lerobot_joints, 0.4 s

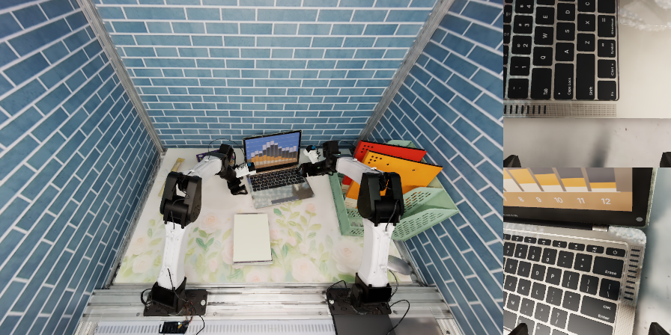R joints 2 131 99 -30 -27 -9, 538 -214 58, 42 47 -78, 37 -87 -33, 77. L joints -15 135 107 -48 31 56, 463 91 48, 7 -54 -84, -97 -23 8, 90. Camera -55 60 800, 64 -1 -77, -1 -100 1
{"right_j1.pos": 2.3, "right_j2.pos": 131.0, "right_j3.pos": 99.4, "right_j4.pos": -29.8, "right_j5.pos": -27.3, "right_j6.pos": -8.8, "right_grip.pos": 82, "left_j1.pos": -14.8, "left_j2.pos": 134.6, "left_j3.pos": 106.8, "left_j4.pos": -48.2, "left_j5.pos": 30.5, "left_j6.pos": 56.0, "left_grip.pos": 96}

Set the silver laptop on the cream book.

{"right_j1.pos": 2.4, "right_j2.pos": 131.1, "right_j3.pos": 98.4, "right_j4.pos": -27.6, "right_j5.pos": -26.0, "right_j6.pos": -10.2, "right_grip.pos": 82, "left_j1.pos": -15.5, "left_j2.pos": 134.8, "left_j3.pos": 106.1, "left_j4.pos": -44.7, "left_j5.pos": 28.8, "left_j6.pos": 57.0, "left_grip.pos": 97}
